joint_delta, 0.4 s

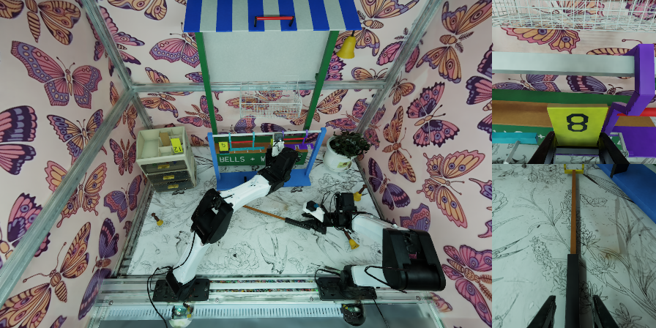R joints -2 81 28 -15 -50 -62, 251 -186 69, 28 76 -59, 94 -34 1, 30. L joints -49 128 107 4 -49 -15, 500 -64 259, 98 3 -19, 4 -100 5, 35. Camera -115 62 903, 63 0 -78, -1 -100 -1

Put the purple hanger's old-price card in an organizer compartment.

R500500500500500500499 L496460440572497525497
